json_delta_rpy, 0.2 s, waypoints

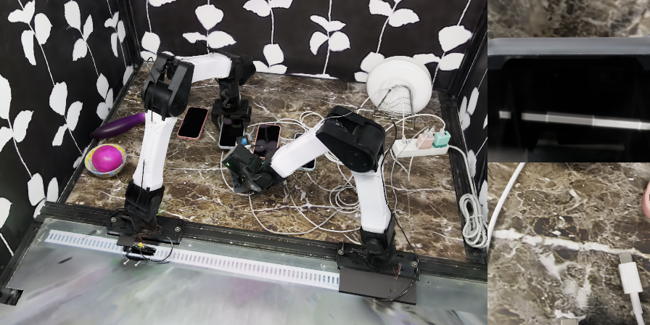R 205 69 32, 63 31 -71, 44 -90 0, 10. L 370 137 63, 2 -4 -100, 9 -100 4, 75. Camera -642 -85 1025, 67 12 -74, 17 -98 -1

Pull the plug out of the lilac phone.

{"right": {"position": {"x": -2.6, "y": -6.5, "z": -18.8}, "rotation": {"roll": -0.6, "pitch": 0.4, "yaw": -0.9}, "grip": 0.00}, "left": {"position": {"x": 0.9, "y": 2.0, "z": -34.9}, "rotation": {"roll": 2.0, "pitch": 0.6, "yaw": -4.8}, "grip": 0.38}}
